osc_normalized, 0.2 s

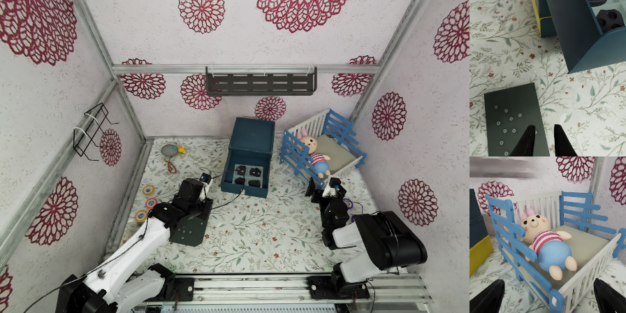R 357 -311 143, 99 -15 -4, -15 -99 -1, 94. L 262 165 155, 57 -29 -77, -42 -91 3, 20. Camera -116 62 882, 64 -1 -77, -1 -100 0

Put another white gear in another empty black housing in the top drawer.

[0.000, 0.000, 0.000, 0.000, 0.000, 0.000, -1.00, -0.048, 0.076, -0.286, 0.096, 0.155, -0.014, 0.56]
